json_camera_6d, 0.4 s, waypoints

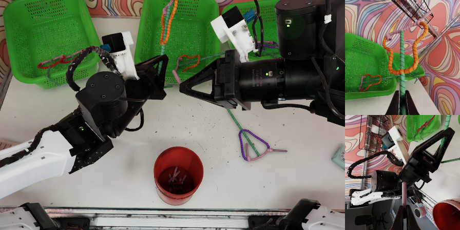R 26 -44 395, -88 3 48, 48 15 86, 4. L -24 -119 534, 51 -73 45, 72 7 -69, 7. Camera 690, 3 -45 -89
{"right": {"position": [0.026, -0.044, 0.395], "rotation": [0.050, -0.988, 0.148, 0.480, 0.153, 0.864], "gripper": 0.004}, "left": {"position": [-0.024, -0.119, 0.534], "rotation": [-0.475, -0.676, -0.563, 0.719, 0.071, -0.692], "gripper": 0.007}}

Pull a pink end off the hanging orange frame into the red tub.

{"right": {"position": [0.029, 0.011, 0.409], "rotation": [-0.092, -0.996, 0.010, 0.588, -0.046, 0.807], "gripper": 0.001}, "left": {"position": [-0.028, -0.115, 0.549], "rotation": [-0.221, -0.722, -0.656, 0.795, 0.256, -0.550], "gripper": 0.005}}
